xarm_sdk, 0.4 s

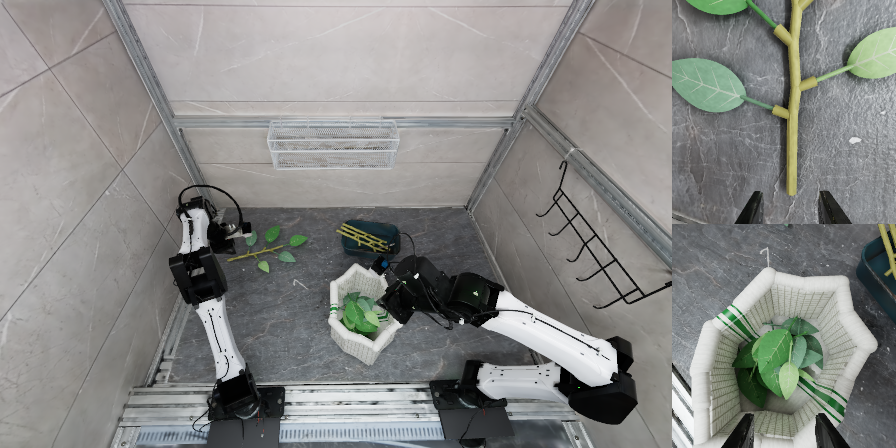R 183 -68 250, 42 43 -80, 73 -69 0, 37. L 483 433 77, 15 -22 -96, -95 -29 -8, 33. Camera -127 77 902, 65 -3 -76, -4 -100 1
right.set_servo_cartesian([182.9, -68.3, 249.7, 179.6, -37.0, 46.7])
right.set_gripper_position(340)
left.set_servo_cartesian([483.3, 433.2, 76.5, -175.2, -14.9, -74.6])
left.set_gripper_position(304)

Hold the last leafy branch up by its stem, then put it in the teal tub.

right.set_servo_cartesian([183.1, -68.5, 249.8, 179.6, -37.0, 46.7])
right.set_gripper_position(344)
left.set_servo_cartesian([482.3, 432.4, 75.5, -175.9, -14.9, -74.2])
left.set_gripper_position(308)
